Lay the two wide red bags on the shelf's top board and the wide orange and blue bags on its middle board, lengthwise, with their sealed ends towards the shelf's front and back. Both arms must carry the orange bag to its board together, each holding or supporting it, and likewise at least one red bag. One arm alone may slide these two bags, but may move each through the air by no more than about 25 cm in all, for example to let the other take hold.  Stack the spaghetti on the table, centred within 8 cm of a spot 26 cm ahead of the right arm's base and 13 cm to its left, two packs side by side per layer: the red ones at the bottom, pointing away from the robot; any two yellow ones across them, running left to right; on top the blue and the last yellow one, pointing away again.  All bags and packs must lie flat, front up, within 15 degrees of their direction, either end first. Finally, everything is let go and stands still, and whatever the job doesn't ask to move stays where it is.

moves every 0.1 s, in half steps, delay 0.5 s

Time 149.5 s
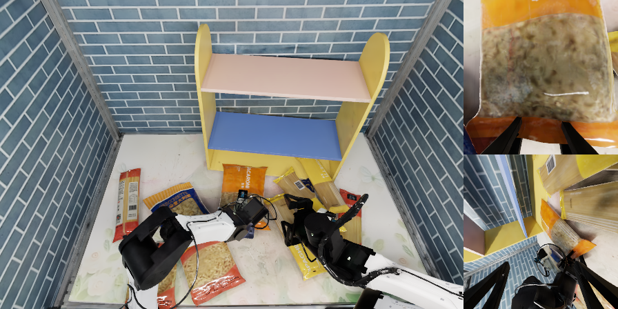C550 R539680348464541584496589455092 L505718354505587549599503485044

R471502518503500505500 L520384570517494489500
R469500519503500505500 L522372573516492488500
R467496518504500507500 L522364578513492487500
R462490519507500507500 L522364581510492486500
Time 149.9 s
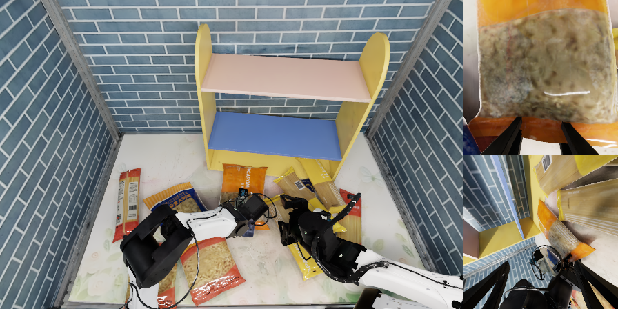C550 R537684350465543583497588453092 L504717354503590544598505483044

R460484520508498509500 L522376581508492486500
R460480520508498509500 L521396579504492488500
R467474518508500509500 L520424570505494490500
R469474515508500509500 L517444562506494491500
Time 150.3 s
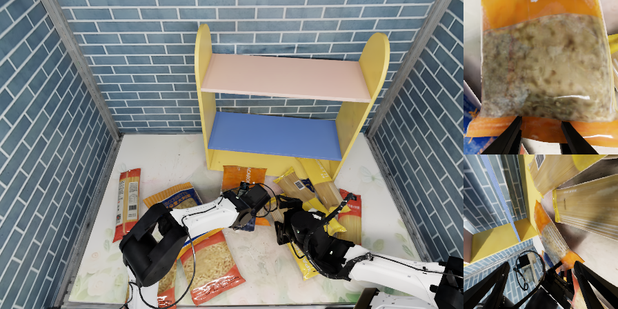C550 R535689353467545583498588452092 L504710355501593538598506482044

R474472511508498509500 L515462554513494490500
R479474508505498508500 L516470552514494489500
R481474507504498507500 L514474550519494488500
R483476506504498507500 L514474550519494488500
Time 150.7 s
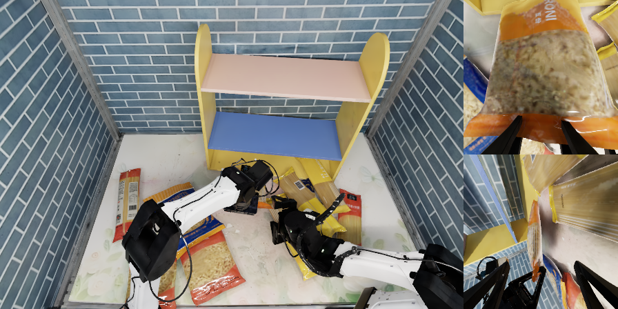C550 R533692355467545583499588452092 L506695359500595530599505484045

R483476506503498505500 L514476550519494488500
R483476506503498505500 L514476550519494488500
R485480502 L514474550519494488500
R490492499 L514476550519494488500
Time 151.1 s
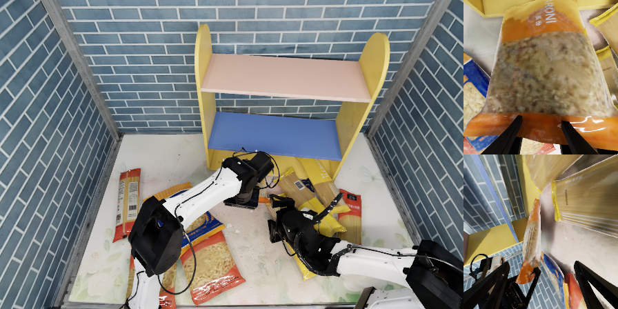C550 R531692356467544584497588453092 L506692360500596527599505484045

R495502496 L516474552519494488500
R499504498 L516474552519494488500
L514474550519494488500
L514476550520494487500
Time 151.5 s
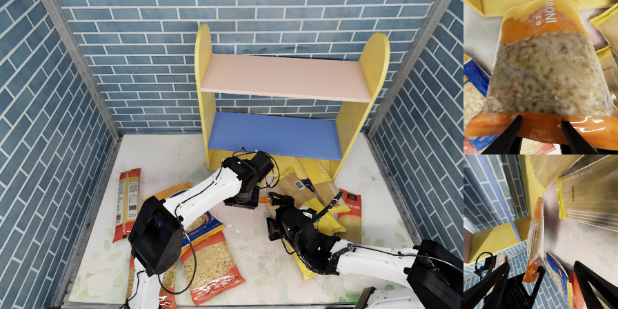C550 R530689357466541584495589455092 L506692360500596526598505483045

L514476550520494487500
R494506506 L516476552520494487500
R489510512497498502500 L514476550520494487500
R476516534 L514476550520494487500
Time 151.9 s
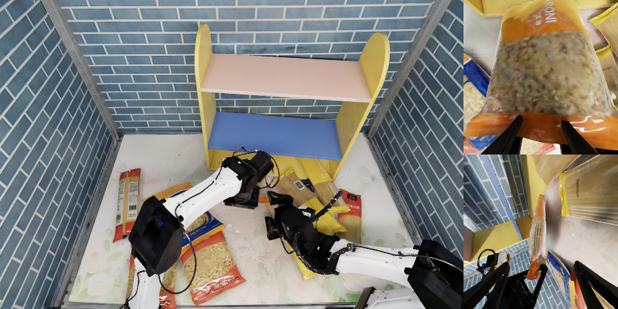C550 R529689356465541584495589455092 L506692360500597526598505483045

R468516551500498507500 L514476550520494487500
R466518563501498506500 L514476550520494487500
R476518567501500506500 L514476550520494487500
R484508554503500505500 L514476550520494487500
R488502541505498504500 L514476550520494487500
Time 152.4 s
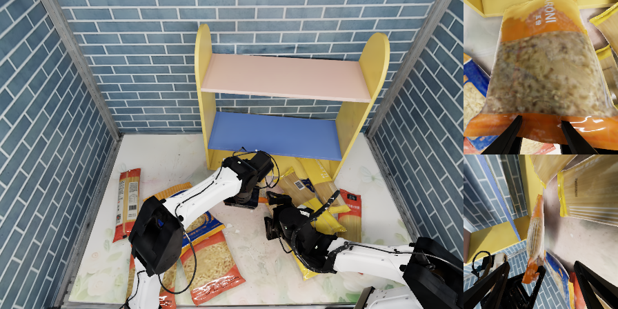C550 R528691357465543584496588453092 L506692360500597526598505483045

R493494523505498504460 L514476550520494487500
R498492515507498503460 L514476550520494487500
R501492509504498502460 L516476552520494487500
R506510499498496497460 L517474553520492487500
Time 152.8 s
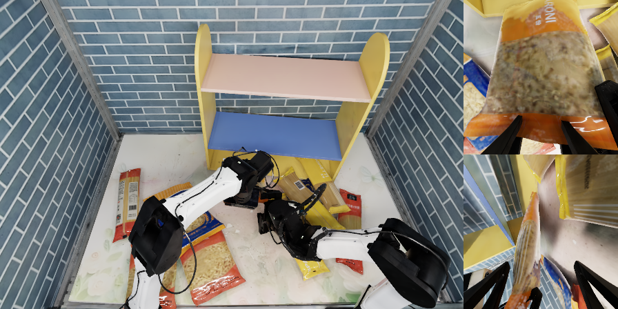C550 R523697366466546582496587450092 L506692360500597526598505483045

R507514496497496495460 L517474553522492486500
R507516493496496493467 L517474553522492486500
R505514492497496495468 L517474553522492486500
R506514494497498495468 L518474555522492486500
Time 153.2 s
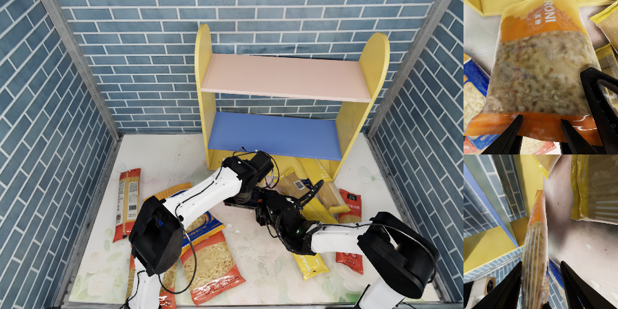C550 R521695370465542584493588453048 L506692360499597525598505482045

R506514494496498498468 L517474553522492486500
R506514494 L517474553522490486500
R506512494 L517474553522490486500
R506512494 L517474553522492486500
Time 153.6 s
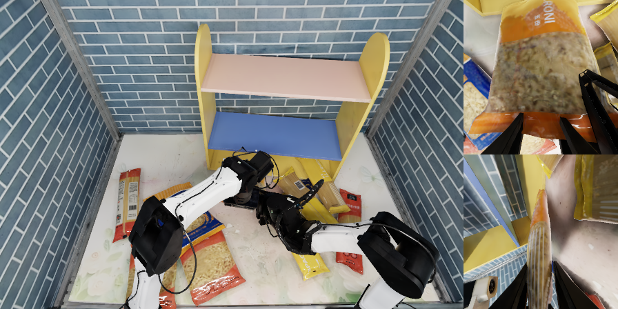C550 R521695370465541584493588454032 L506692360500597525598505482045

R506512494 L518474555522492486500
R506510494 L515474554523492488500
R506510494 L515474554523492488500
R504510495 L515474554523490488500
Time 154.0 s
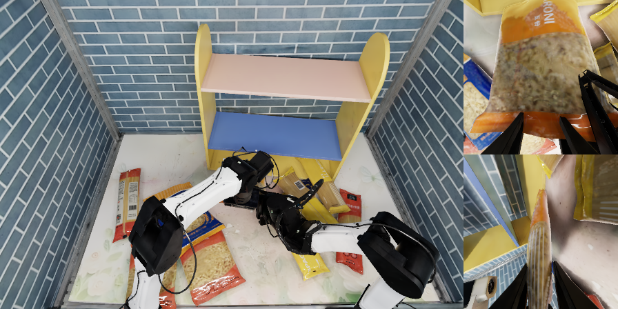C550 R521695370465542584494588454032 L506692360500597525598505482045

R504510495 L515474554523490488500
R504508495 L515474554523490488500
R504508495 L515474554523492488500
R505508497 L515474554523492488500
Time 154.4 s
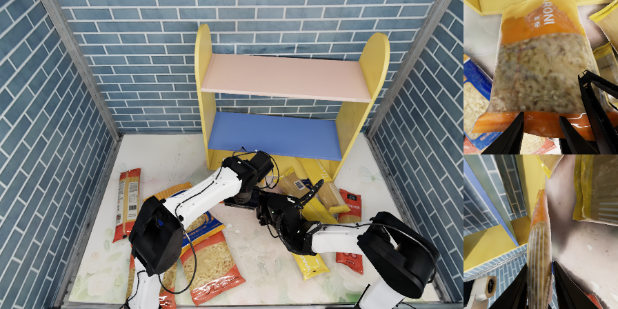C550 R522695370464541584494589454032 L506692360500597525598505482045

R503508498 L515474554523492488500
R502508496 L515474554523490488500
R503508498 L515474554523490488500
R503508498 L513474555523490488500
R503508498 L515474554523492488500
R503506498 L515474554523492488500
R502504499 L515474554523492488500
R502504499 L513474555523490488500
R502504499 L513474555523490488500
R502504499 L513474555523490488500
R502504499 L513474555523492488500
R502504499 L513474555523492488500
R502504499 L513474555523490488500
R502504499 L514476545523490488500
R501504497 L513478537525490487500
R501504497 L507478515525484480540
R501504494 L500480493526480474540
R500504493 L490474480522472460529
R496502493 L493468466517470447509
R496502493 L494454468510462433500
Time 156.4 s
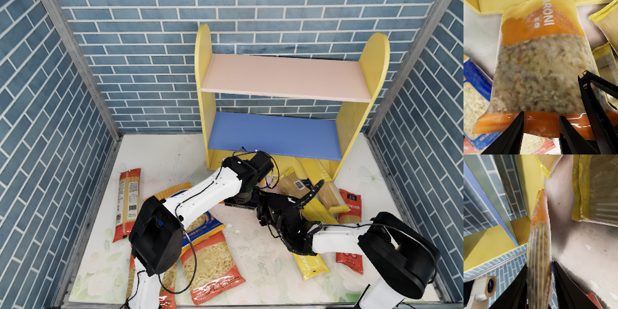C550 R522695370464542584494588453032 L506692360500597525598504482045

R497502495 L501444478508458418500
R498504497 L506444501505450410500
R498504497 L507450512505448405500
R498504497 L512450519504448404500
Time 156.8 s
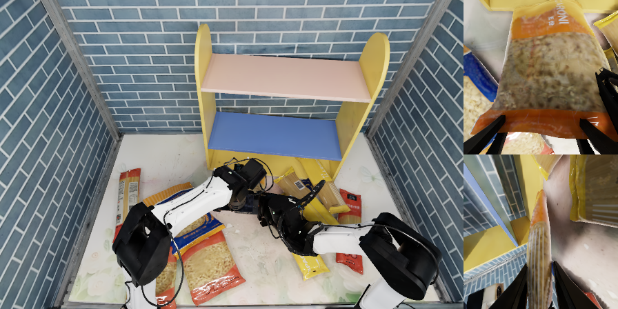C550 R522695369464542583494588453032 L502694357505595532600498491089

R498504497 L510446520504448401500
R498504497 L508438521506448400500
R498502497 L508432524509448400500
L509432523511454404500
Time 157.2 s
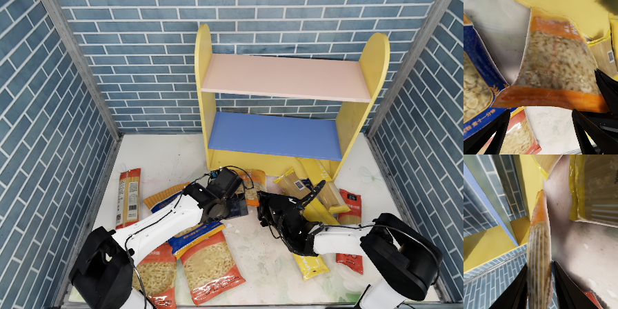C550 R522695369464542583494588453032 L496691353526588540594467512091

L510432524512458405500
L517442527514466416500
L522450531516470427500
L538466538514480442500
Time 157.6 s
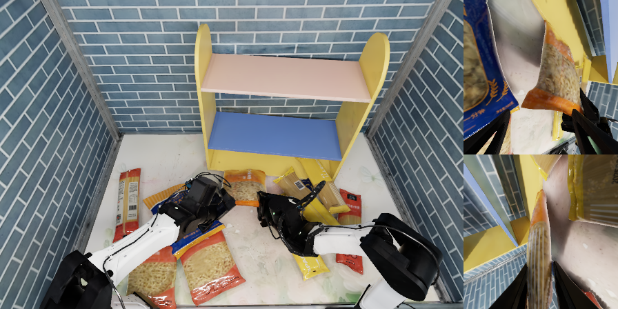C550 R522696369465542583494588453032 L491690354543574552567435537091

L546484544511484453500
L555500551508492467500
L560506552506496475500
L560496552509500480500
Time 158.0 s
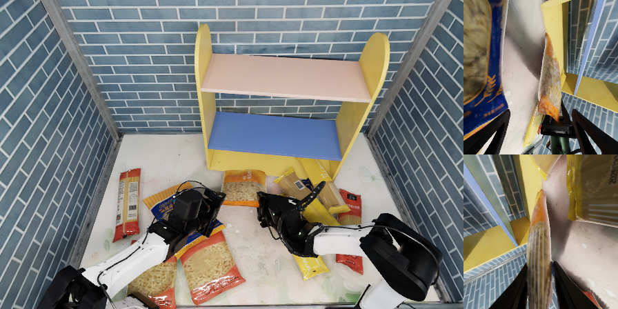C550 R522696368465542583494588453032 L489690356552556565530417547091

L560490552507502484500
L547494534504502488500
L537494522502504492500
L526492508502504492460
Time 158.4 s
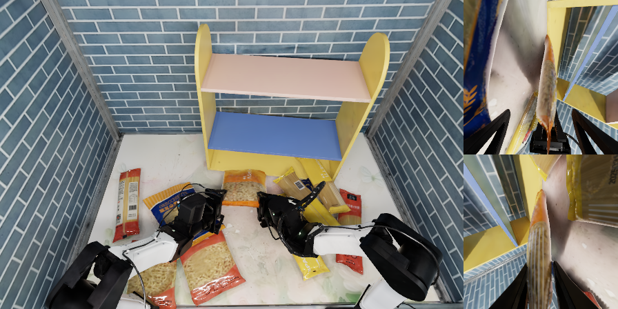C550 R522696368465542583494588453032 L493696363553549570513414550091

L522490501500504493460
L521482499502504492460
L521478499504504491460
L520482497500504493460
